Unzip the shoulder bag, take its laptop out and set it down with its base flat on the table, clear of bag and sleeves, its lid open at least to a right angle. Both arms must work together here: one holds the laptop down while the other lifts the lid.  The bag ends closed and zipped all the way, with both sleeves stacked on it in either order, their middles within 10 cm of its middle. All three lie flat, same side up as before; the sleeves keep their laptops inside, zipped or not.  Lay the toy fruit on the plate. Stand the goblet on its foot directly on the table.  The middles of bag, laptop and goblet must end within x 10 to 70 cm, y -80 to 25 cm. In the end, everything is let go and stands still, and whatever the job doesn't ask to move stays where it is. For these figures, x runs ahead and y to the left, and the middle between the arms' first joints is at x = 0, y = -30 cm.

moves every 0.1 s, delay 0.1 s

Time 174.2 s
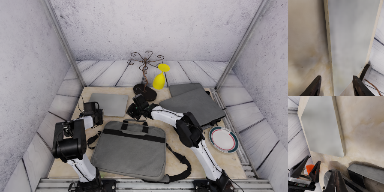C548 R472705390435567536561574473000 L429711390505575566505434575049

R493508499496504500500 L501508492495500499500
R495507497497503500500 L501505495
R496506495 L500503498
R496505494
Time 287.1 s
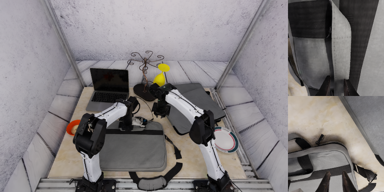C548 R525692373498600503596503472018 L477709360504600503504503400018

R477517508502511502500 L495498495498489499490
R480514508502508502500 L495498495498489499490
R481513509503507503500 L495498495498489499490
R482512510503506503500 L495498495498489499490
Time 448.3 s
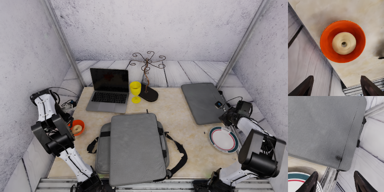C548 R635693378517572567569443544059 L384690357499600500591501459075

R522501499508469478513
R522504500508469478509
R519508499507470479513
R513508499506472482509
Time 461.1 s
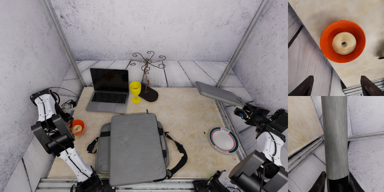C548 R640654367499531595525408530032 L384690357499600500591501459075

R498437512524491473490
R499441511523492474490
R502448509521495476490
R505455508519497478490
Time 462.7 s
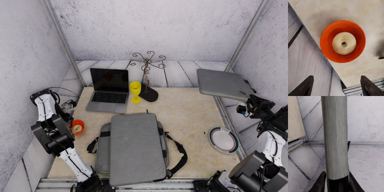C548 R639639369495513599503401513032 L384690357499600500591501459075

R502495501503501497490
R500495501503500497490
R500495501503500497490
R500495501503500497490
R500495501503500497490
R501494501503500497490
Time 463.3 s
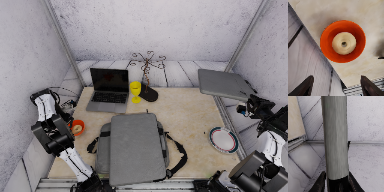C548 R639639369496513599504401513032 L384690357499600500591501459075

R501492500503500497490
R501491501503500497490
R501491501503500497490
R487491493504495497490
R474491485504490497490
R474491484504490497490
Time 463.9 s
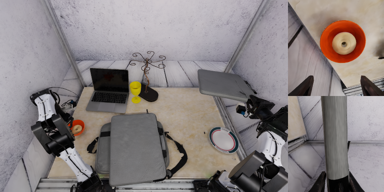C548 R638640369496513599504401513032 L384690357499600500591501459075

R465491481503486497490
R459493479503482498490
R465498482501484498490
R463503480500483499490
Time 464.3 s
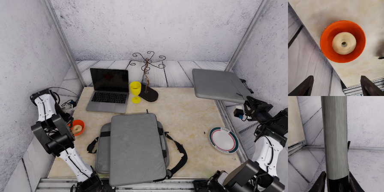C548 R628636363486509599499400509032 L384690357499600500591501459075

R462507479499482500490
R471511482497486501490
R469513480496487503490
R467515479495487504490
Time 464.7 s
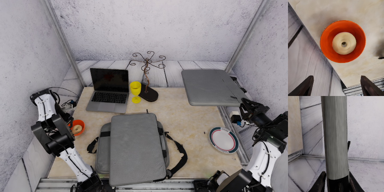C548 R619633358474507596495400506032 L384690357499600500591501459075

R475517483495490505490
R471519482494488506490
R468521481493487507490
R475523485492489508490
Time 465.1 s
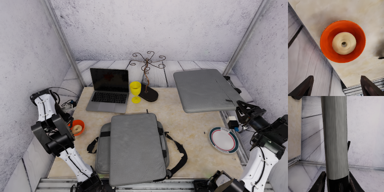C548 R609631352466505594491400502032 L384690357499600500591501459075

R470523485491487508490
R465523486491485509490
R472525491490487510490
R465524491489485510490
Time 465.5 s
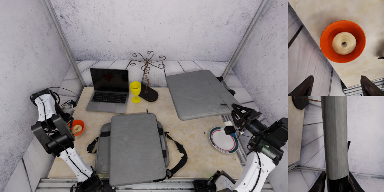C548 R601631347459505591487401500032 L384690357499600500591501459075

R461524492489482510490
R470525495488485510490
R467525494488485510490
R465525494487484510490
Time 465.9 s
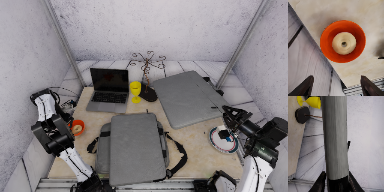C548 R589630344446505584487401497032 L384690357499600500591501459075

R473526498487488509490
R470525497486487509490
R469524498485487509490
R477525501485491508490
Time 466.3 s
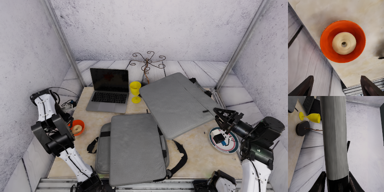C548 R577630341433505574487401495032 L384690357499600500591501459075

R473524500485489507490
R471522501486489506490
R478521504486492505490
R473521503486491504490
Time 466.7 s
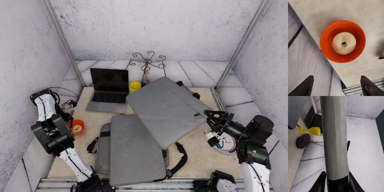C548 R566632338423505564490401496032 L384690357499600500591501459075

R470519503488490503490
R477519507489494502490
R473519506489492501490
R470518506490491500490
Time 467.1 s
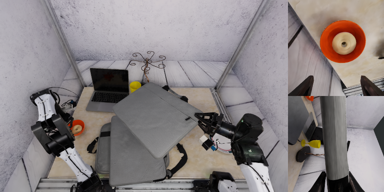C548 R556633335415506552492400498032 L384690357499600500591501459075

R477516510492495500490
R473516509493495500490
R469514508495496500490
R475511511497499500490
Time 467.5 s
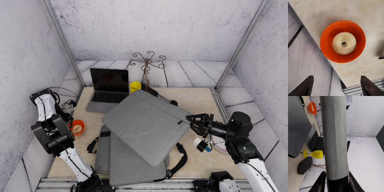C548 R546635333409508541492400502032 L384690357499600500591501459075

R475511511497500500490
R477510512
R476507514500504501490
R483503514502504501490
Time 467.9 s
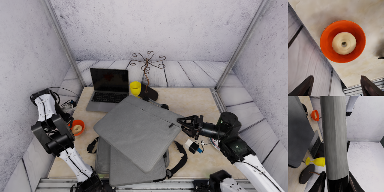C548 R537639332407511535491401506032 L384690357499600500591501459075

R487500514503504502490
R488495514505503503490
R487492512506503503490
R486490510507501504490
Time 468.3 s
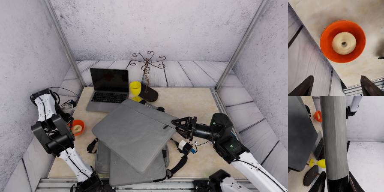C548 R532643333408515536488401510032 L384690357499600500591501459075

R487488508507501504490
R488487508507500505490
R488485508508500505490
R488484508509500506490
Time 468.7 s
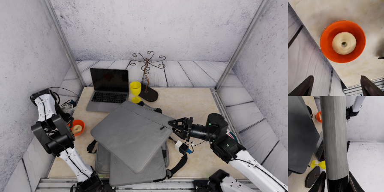C548 R529646333408517535487402512032 L384690357499600500591501459075

R490482508509501506490
R493481508509501506490
R495480508509501506490
R496479509509501507490
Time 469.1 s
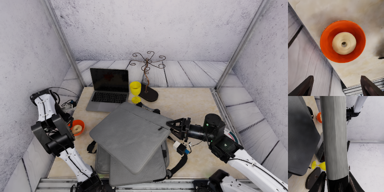C548 R527647332408517535486402512032 L384690357499600500591501459075

R496479508509501507490
R495479508509500507490
R496479507510500506490
R497477505510500506490
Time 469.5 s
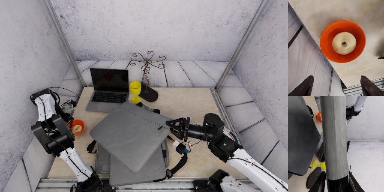C548 R527648334408518535486402514032 L384690357499600500591501459075

R498475504511500507490
R498473503512500507490
R498473502512500507490
R498473502512500507490
R498473502512500507490
R498473502512500507490
R500500500500500500490
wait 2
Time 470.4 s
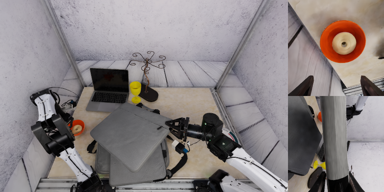C548 R527649334409520535485402515032 L384690357499600500591501459075

R500495501
R499490502505500503490
R498488502505500504490
R498487502505500504490
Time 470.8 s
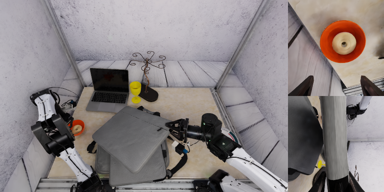C548 R527651333409523535483403519032 L384690357499600500591501459075

R501496501508500504490
R503505499510499504490
R505514498512499504490
R505519498513499503490
R505522498512498503490
R506525499511499502490
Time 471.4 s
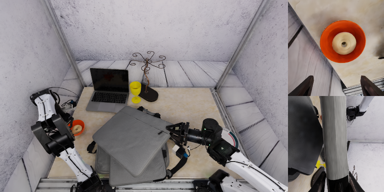C548 R528656332408519535485402512032 L384690357499600500591501459075

R507529499509499501490
R507532498506500500490
R508535499503501499490
R509539499
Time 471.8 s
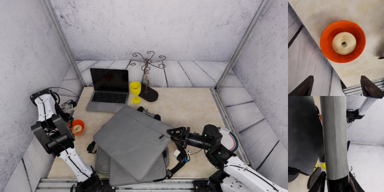C548 R530662330407513535487401502032 L384690357499600500591501459075

R509543499498502497490
R509548499496503495490
R508552499494503493490
R508556500492504492490
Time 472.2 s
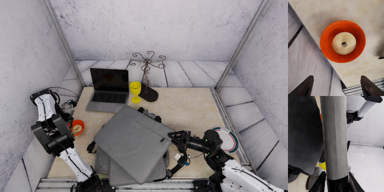C548 R531667329407508535490401496032 L384690357499600500591501459075

R507552502491504491490
R507554502489504490490
R507556501487504489490
R508559501486505489490
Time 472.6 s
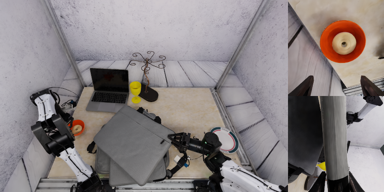C548 R531670328406506534490401492032 L384690357499600500591501459075

R509557500485505489490
R509558500484505488490
R509559500483506488490
R509561500482506487490
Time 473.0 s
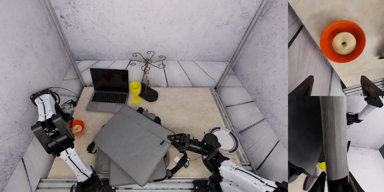C548 R531671328406505534490401489032 L384690357499600500591501459075

R510563500482506487490
R510565500481506487490
R510566500481506486490
R510563499480506487490
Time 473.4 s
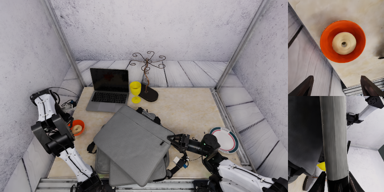C548 R531673329406505534490401487032 L384690357499600500591501459075

R511561499479506487490
R511560498479506487490
R511560498479506487490
R511560498479506487490
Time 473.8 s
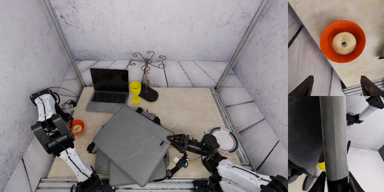C548 R531674329406505534490401487032 L384690357499600500591501459075

R511560498479506487490
R510556498480506487490
R507548496482504489490
R505539495484502490490
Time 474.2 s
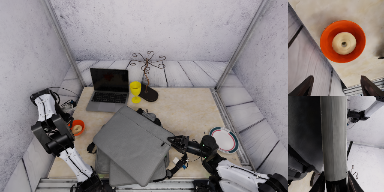C548 R533679330408510538486401492031 L384690357499600500591501459075

R503534494486500492490
R503532494486500492490
R503531493487500492490
R503528493488499493490
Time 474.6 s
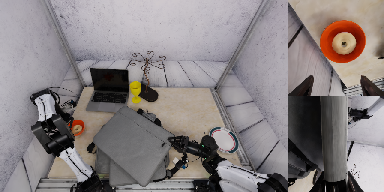C548 R533681330409511539485401494030 L384690357499600500591501459075

R503529494487500493490
R502528494487499493490
R502524493489499494490
R502523494489499495490
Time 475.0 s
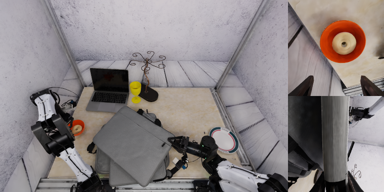C548 R534682330409513540484401494030 L384690357499600500591501459075

R501521493489499495490
R501520494490499495490
R501519494490499496490
R501517496491499496490
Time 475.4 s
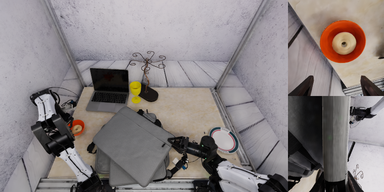C548 R534683330409514540483402496030 L384690357499600500591501459075

R501516495492499496490
R501515495492499497490
R501514496492499497490
R501513496493499497490
